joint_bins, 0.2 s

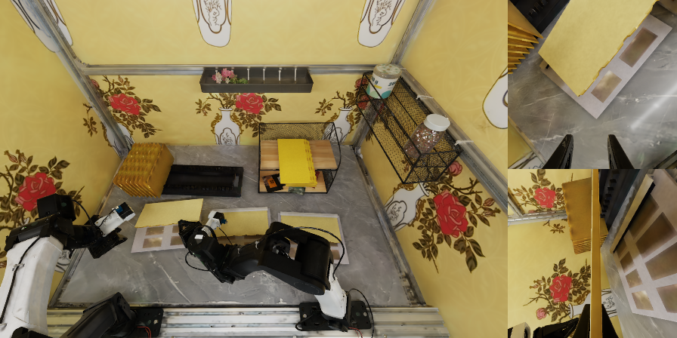R joints 69 116 55 47 24 102, 257 162 120, 70 68 -22, -23 -8 -97, 4. L joints 25 59 50 -64 22 72, 213 336 151, 41 -21 -89, -73 -66 -18, 31. Camera -76 -70 799, 64 -1 -77, -3 -100 -1

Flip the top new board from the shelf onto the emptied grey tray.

129 136 139 121 129 138 0 131 137 132 125 125 126 93
